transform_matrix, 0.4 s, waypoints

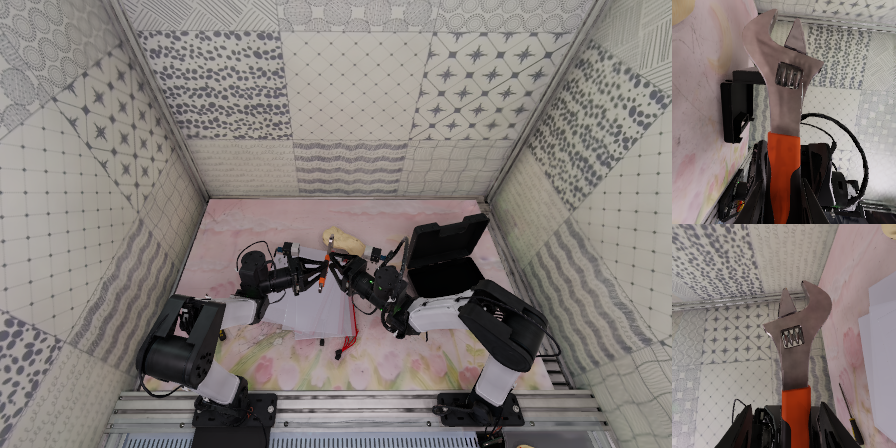R 324 62 187, 67 74 -4, -8 2 -100, 46. L 305 93 180, 31 -95 -5, 11 -2 99, 26. Camera -117 60 881, 64 -1 -77, 0 -100 0
right matrix: 0.741 -0.082 0.666 0.324 -0.667 0.019 0.745 0.062 -0.074 -0.996 -0.041 0.187; gripper: 0.046
left matrix: 0.944 0.107 0.311 0.305 0.315 -0.020 -0.949 0.093 -0.095 0.994 -0.053 0.180; gripper: 0.026

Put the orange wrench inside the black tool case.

right matrix: 0.743 -0.096 0.662 0.333 -0.666 -0.005 0.746 0.072 -0.068 -0.995 -0.068 0.179
left matrix: 0.942 0.107 0.318 0.304 0.322 -0.018 -0.947 0.094 -0.096 0.994 -0.052 0.180; gripper: 0.000
